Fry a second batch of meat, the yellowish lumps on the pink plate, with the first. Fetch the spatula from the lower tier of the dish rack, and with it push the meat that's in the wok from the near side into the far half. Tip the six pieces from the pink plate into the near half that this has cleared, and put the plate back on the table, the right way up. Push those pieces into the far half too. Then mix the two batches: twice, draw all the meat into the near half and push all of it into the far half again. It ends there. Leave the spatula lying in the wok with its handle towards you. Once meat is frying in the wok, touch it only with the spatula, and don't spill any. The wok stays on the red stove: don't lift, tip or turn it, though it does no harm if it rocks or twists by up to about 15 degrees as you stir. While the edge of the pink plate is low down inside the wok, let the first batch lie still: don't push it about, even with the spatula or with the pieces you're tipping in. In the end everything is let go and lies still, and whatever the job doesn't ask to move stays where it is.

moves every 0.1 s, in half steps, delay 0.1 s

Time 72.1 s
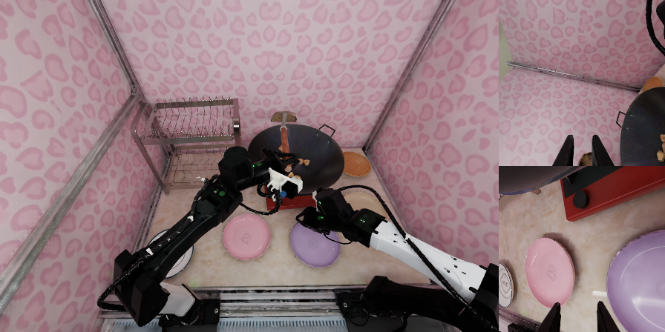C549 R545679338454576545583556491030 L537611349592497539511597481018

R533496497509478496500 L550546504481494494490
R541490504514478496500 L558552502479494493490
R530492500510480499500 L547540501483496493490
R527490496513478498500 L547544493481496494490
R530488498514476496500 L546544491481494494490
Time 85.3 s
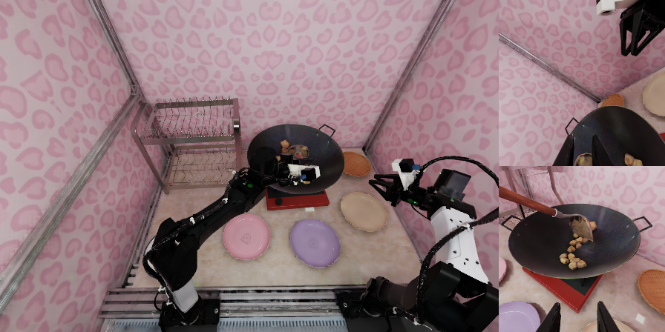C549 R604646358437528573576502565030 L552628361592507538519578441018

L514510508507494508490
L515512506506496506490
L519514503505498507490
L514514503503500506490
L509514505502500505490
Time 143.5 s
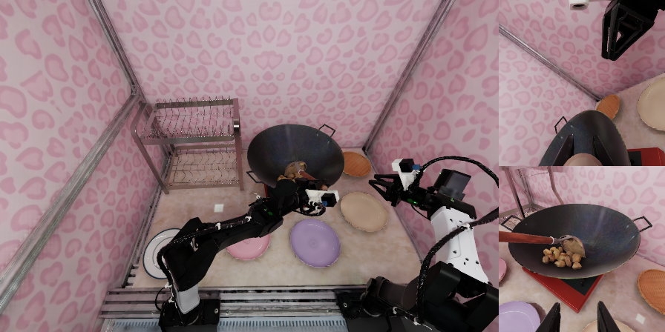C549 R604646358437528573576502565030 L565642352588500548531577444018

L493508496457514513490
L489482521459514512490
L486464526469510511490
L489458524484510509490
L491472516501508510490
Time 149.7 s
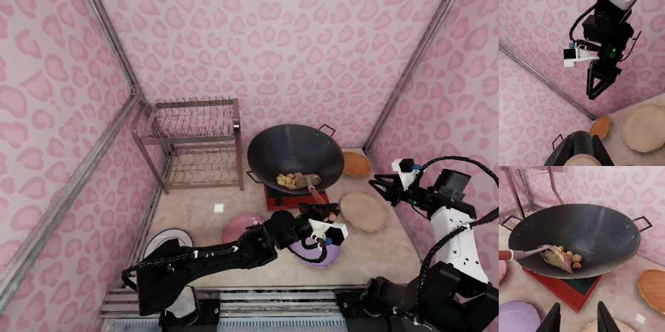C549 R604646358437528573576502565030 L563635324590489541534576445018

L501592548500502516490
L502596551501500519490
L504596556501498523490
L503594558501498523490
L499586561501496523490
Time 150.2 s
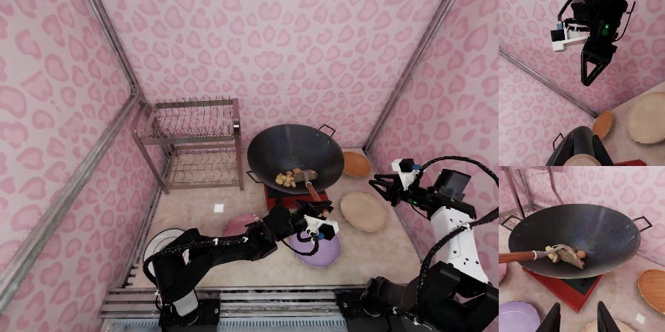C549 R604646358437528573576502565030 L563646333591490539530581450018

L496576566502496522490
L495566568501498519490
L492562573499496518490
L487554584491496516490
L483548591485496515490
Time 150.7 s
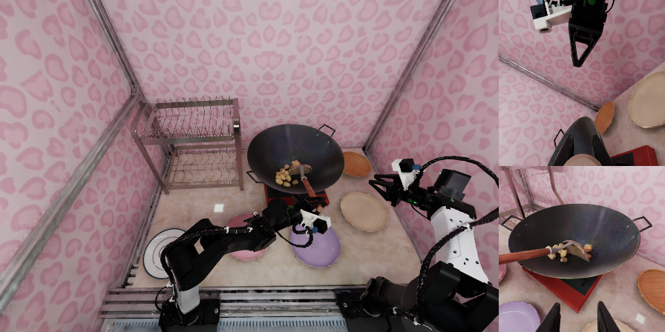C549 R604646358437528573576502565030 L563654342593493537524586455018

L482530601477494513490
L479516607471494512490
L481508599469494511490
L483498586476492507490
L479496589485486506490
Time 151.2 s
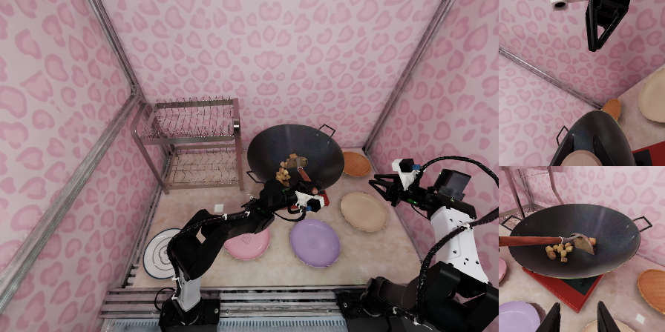C549 R604646358437528573576502565030 L561650356593494535524583450018

L484514564500480504490
L486524543515476506490
L497540514516476513490
L508546493513478518490
L504504493495480522490
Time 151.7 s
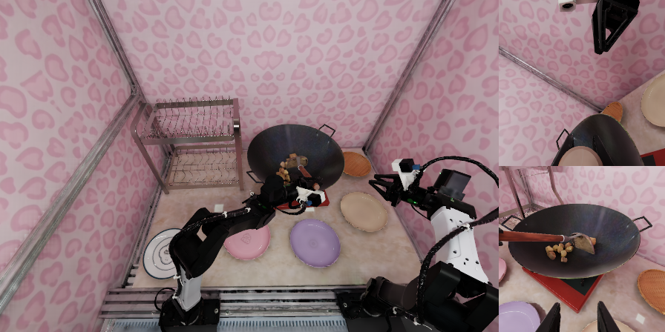C549 R604646358437528573576502565030 L563649357594494534523584450019

L495456497473486524490
L484408505467490519490
L477372506465492511490
L475372505477492501490
L475386505486494497490
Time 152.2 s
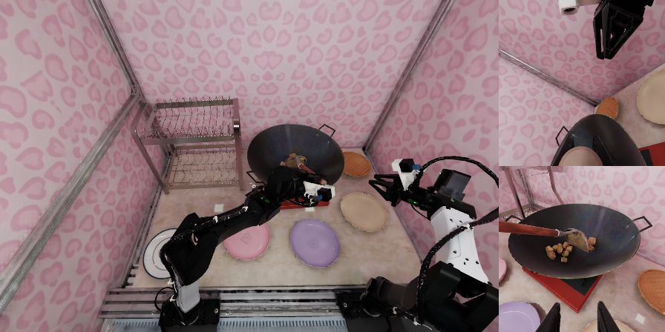C549 R604646358437528573576502565030 L565638356593505537518582445018

L478428502492494498490
L482456499493496501490
L484468496494496499490
L484462496497496496490
L484454496499496493490
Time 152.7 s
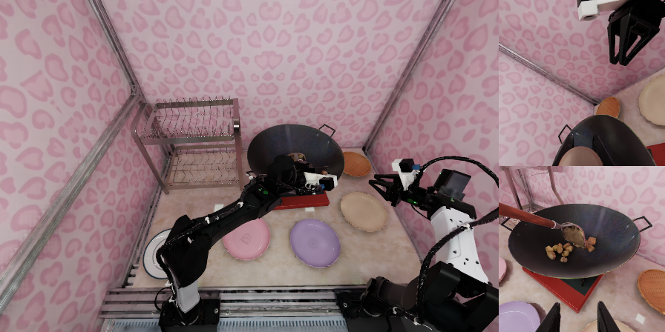C549 R604646358437528573576502565030 L564633357592508538517579442018

L484450496501496494490
L484452496501496494490
L487454495504498493490
L490466497503498495490
L498488499
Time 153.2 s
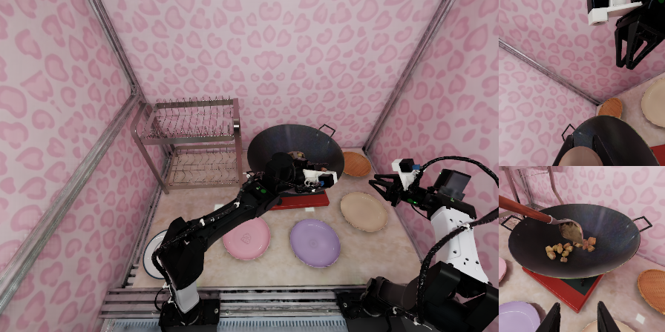C549 R604646358437528573576502565030 L562627356592506540520579442018

L504506502
L505516503
L505516503
L505516503
L505514503
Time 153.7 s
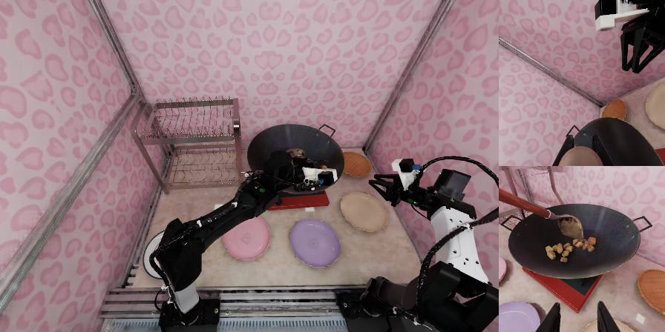C549 R604646358437528573576502565030 L561625356591505540521579442018

L504514502
L504514502
L504514502
L504514502
L504512502
L504512502
L504512502
L504512502
L503508499
L501504498
hold
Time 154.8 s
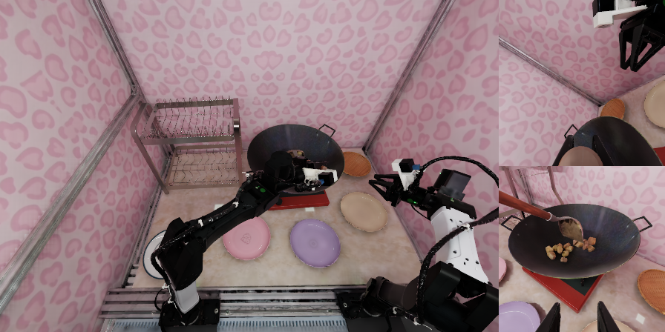C549 R604646358437528573576502565030 L562626357591506540521578442018

hold
L485510474506510506490
L468518451512520511490
L461516442516524513490
L447492430522530510490
L441468420528534506490
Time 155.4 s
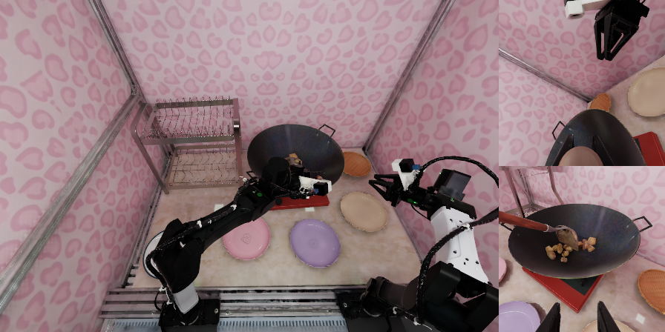C549 R604646358437528573576502565030 L559636353593514534510579440018

L443466421527532505490
L439476419526532507490
L435494422522532510490
L441506432517528511490
L438510434513526514490
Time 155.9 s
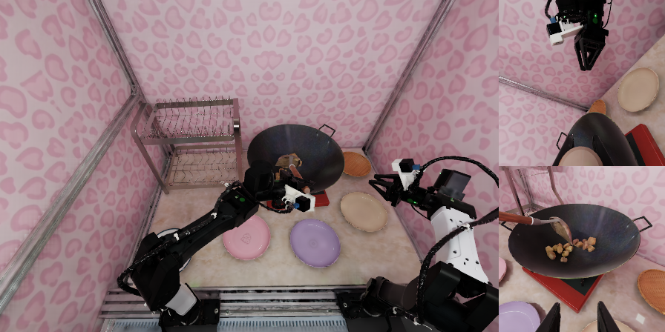C549 R604646358437528573576502565030 L548635342597515520497586449018

L434512433510526515490
L442508439509522514490
L450490432500514513490
L461474424492506514490
L473448411486502513490
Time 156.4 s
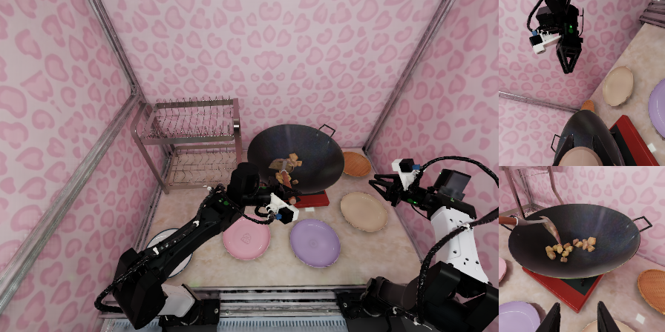C549 R604646358437528573576502565030 L538637334596524512485586452018

L485424406485498510490
L502422433486498504490
L506438464487496500490
L505478496486494501490
L504508514485492503490
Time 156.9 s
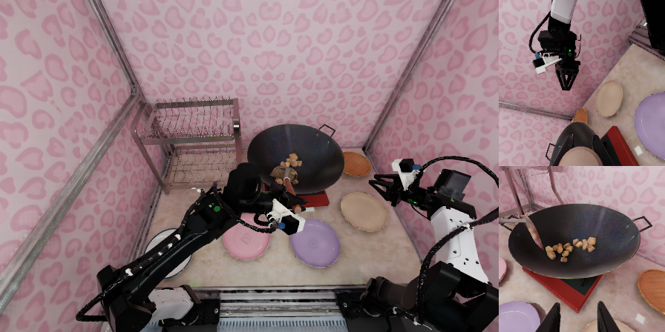C549 R604646358437528573576502565030 L538626320596527507481583447018

L506522515486494504490
L503522511490496501490
L499520506494498499490
L497522505
L495526504
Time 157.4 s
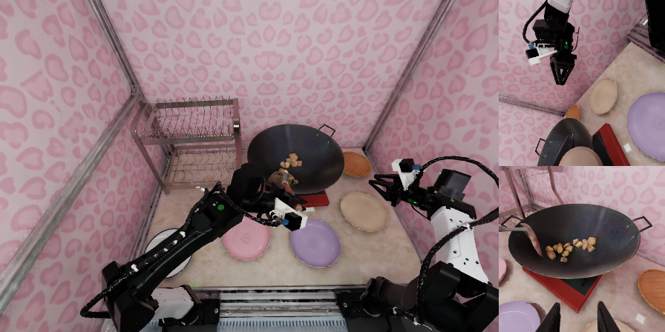C549 R604646358437528573576502565030 L539629322595530509481578441018

L492532502501500494490
L488542505501502494490
L486548509504504493490
L484548521504504493490
L486552531503504495490
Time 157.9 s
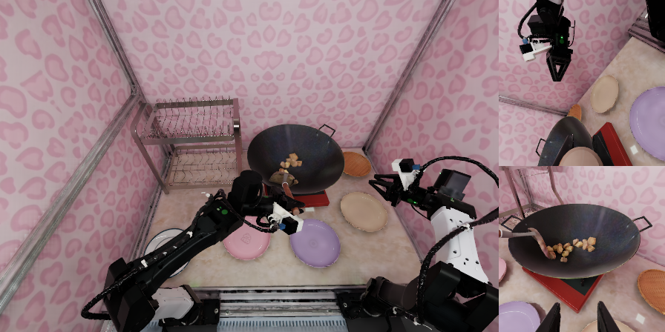C549 R604646358437528573576502565030 L539638325596526509483582445018

L488556539503504495490
L490564547505504496490
L488568552506504497490
L484566555506504497490
L482564558505504498490
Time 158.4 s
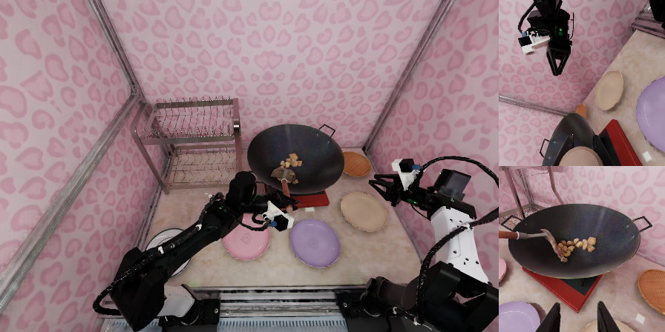C549 R604646358437528573576502565030 L537646333598520507486586450018

L481564565505502498490
L482562567504500500490
L483560566504498502490
L489562567501496507490
L491558570497494510490
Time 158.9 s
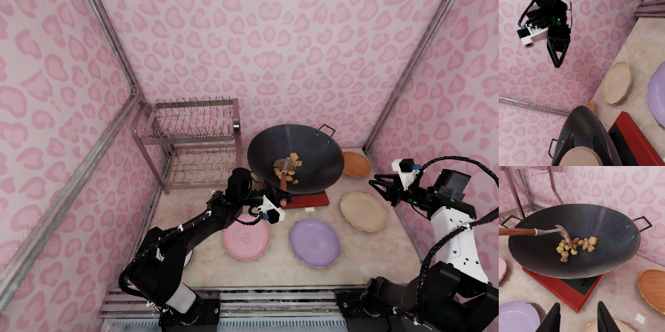C549 R604646358437528573576502565030 L535653344599515505488591460018

L499556574493494512490
L506558569488496514490
L509548559485496515490
L512530554488496514490
L509526555492490511490
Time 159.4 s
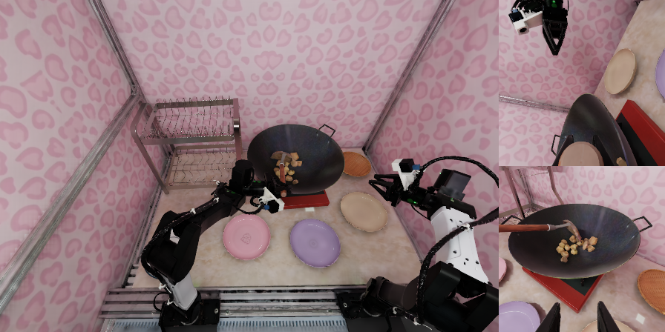C549 R604646358437528573576502565030 L537656355599516504487592464019

L507518542491490509490
L501498519487490502490
L502482508488490496490
L510460499480484491490
L517438489473478487490
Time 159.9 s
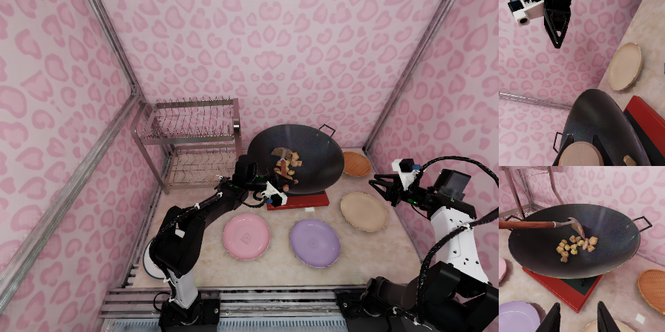C549 R604646358437528573576502565030 L539655360599516506487592463018

L530408487464470487490
L541382483457466486490
L543370484461470484490
L540366490466474484490
L523382492481482485490
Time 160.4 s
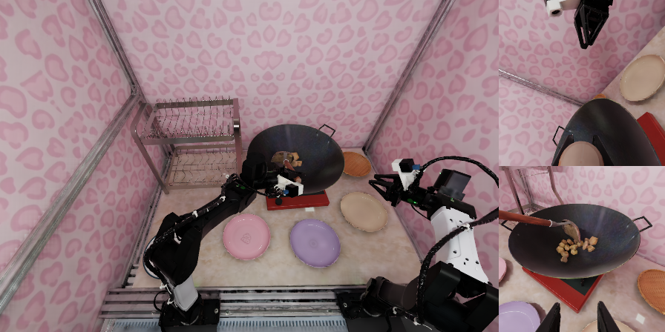C549 R604646358437528573576502565030 L546643358598513518499585447018

L512396491491486486490
L500426491496492491490
L494444490499494493490
L491452491501496494490
L491452488503498495490
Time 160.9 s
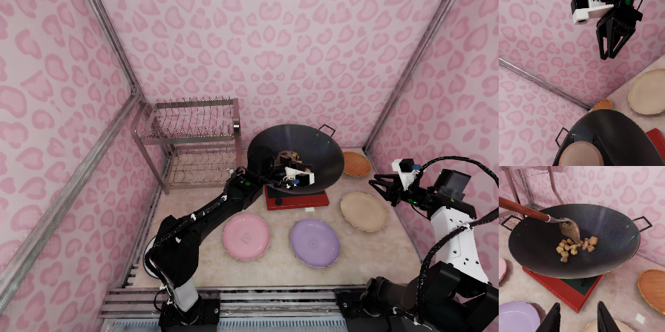C549 R604646358437528573576502565030 L551632358597510523506579440018

L491452486506498494490
L491450486506498494490
L493450487508500493490
L495456488507500495490
L498474492505500496490
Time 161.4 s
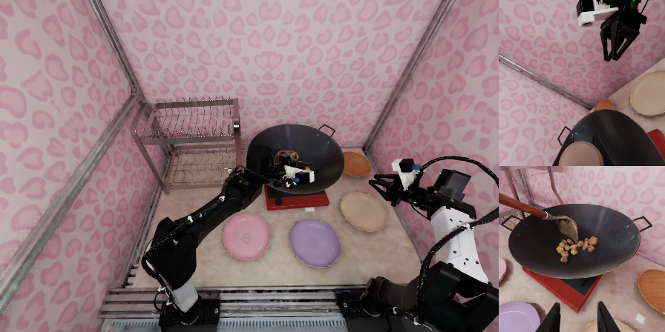C549 R604646358437528573576502565030 L550628358597508525508580440018

L502498496
L504514502
L504518505
L502518505
L502518505
L503518504
L502518505
L503516504
L503516504
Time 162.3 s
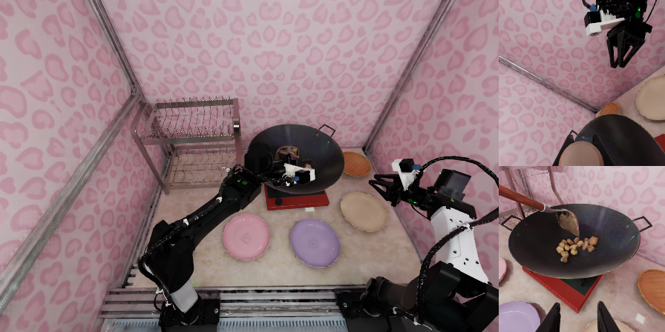C549 R604646358437528573576502565030 L550624356597506525510581442018

L503512504
L503510504
L503506504
L503504504
L501504503
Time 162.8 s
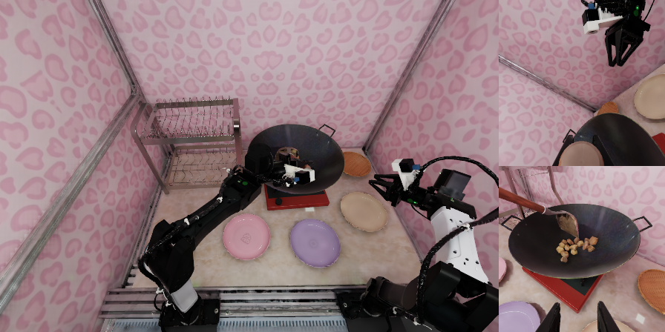C549 R604646358437528573576502565030 L550626356597507525509580441018

hold
hold
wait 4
L493508471508506498490
L485516444515510497490
L477518417523514494490
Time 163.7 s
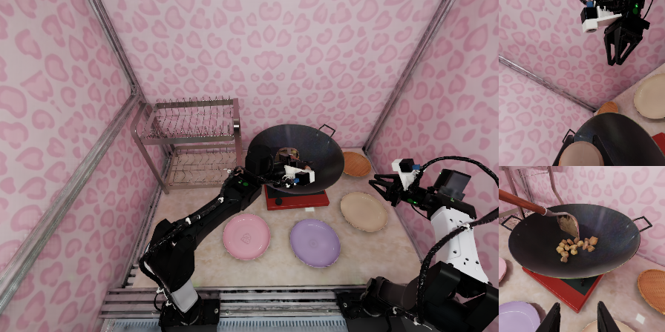C549 R604646358437528573576502565030 L550629356597507525509580441018

L478482422525512491490
L477456417533514486490
L474454413533514486490
L470478404531516489490
L477482424524514493490
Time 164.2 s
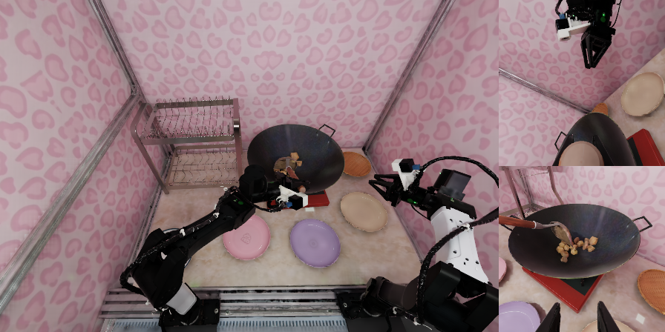C549 R604646358437528573576502565030 L546637344598506520506584446018

L484476421513510498490
L487466415501506503490
L485464423498504504490
L488458434491502504490
L494464451484500505490
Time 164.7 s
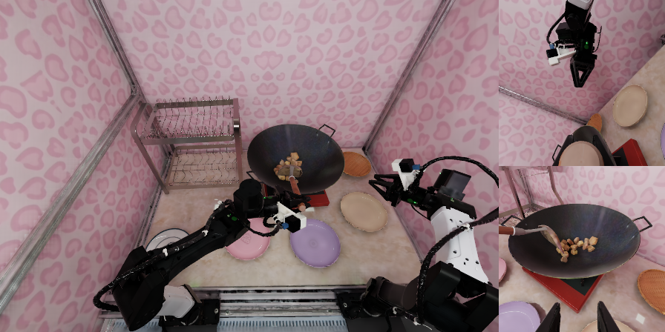C549 R604646358437528573576502565030 L545635328599505513503586449018

L499484481478498506490
L503488504480498503490
L501486512488498498490
L501492510492498498490
L501500512495498497490
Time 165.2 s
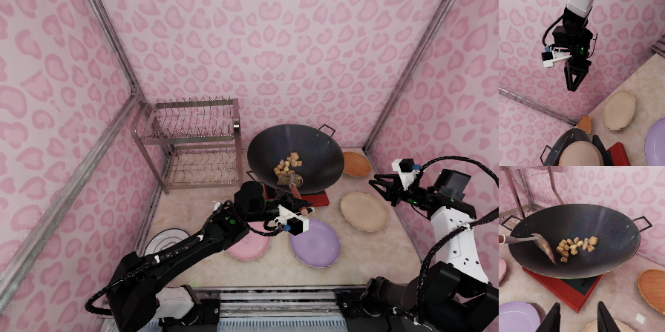C549 R604646358437528573576502565030 L545635325599509512500581441018

L499504511495498497490
L498518508
L497530505499498497490
L495546509501500498490
L494558511504502500490
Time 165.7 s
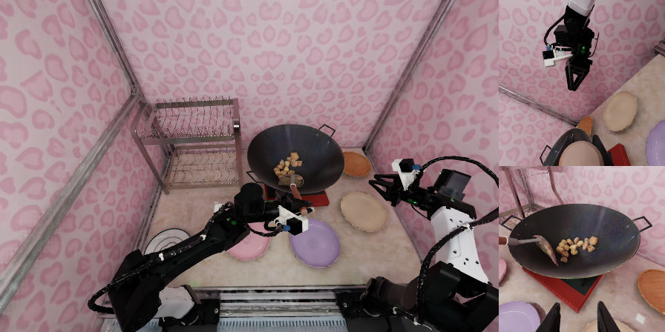C549 R604646358437528573576502565030 L545637325599506513503581441018

L492566527506502501490
L489568537506504501490
L486568547506504501490
L484566550507504499490
L483560552506504501490
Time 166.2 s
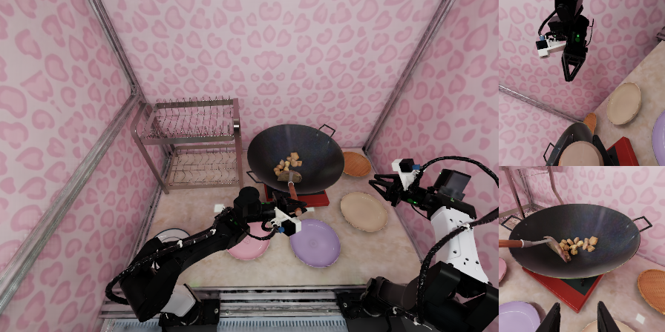C549 R604646358437528573576502565030 L544647332599503512504585448018

L484556555505504503490
L485554562504502505490
L486552572503498506490
L489548583501494510490
L493546589499492511490
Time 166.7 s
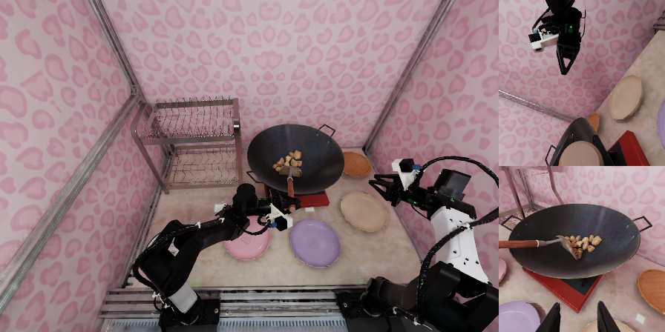C549 R604646358437528573576502565030 L542655339600500507503589454018

L498536597495490513490
L505528600490488515490
L506512590491486513490
L502502576494486511490
L498502549499486506490
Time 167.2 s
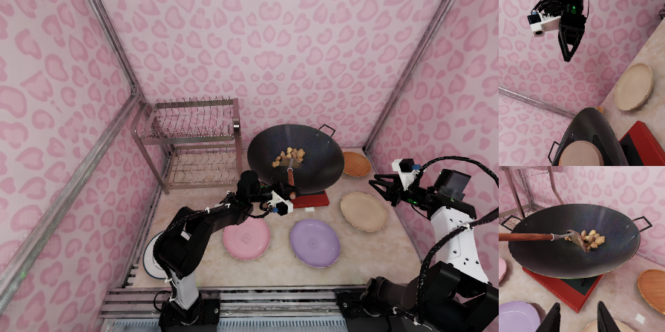C549 R604646358437528573576502565030 L545656353600502506501589455018

L495498531504486500490
L502482517496482500490
L510464507488478498490
L523426508476472498490
L530390512466468500490
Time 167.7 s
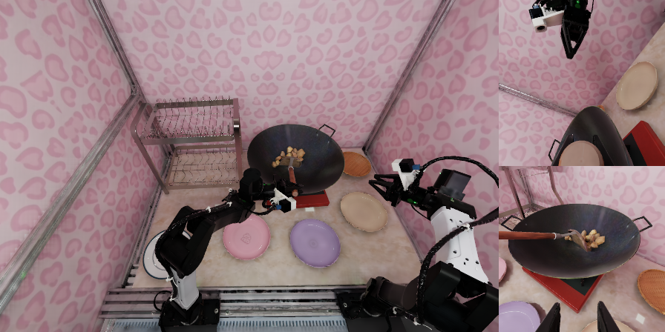C549 R604646358437528573576502565030 L547654354600502510503588453018

L531364514467470498490
L529354513472476496490
L518374505485484494490
L510396499490490493490
L498434495493492496490
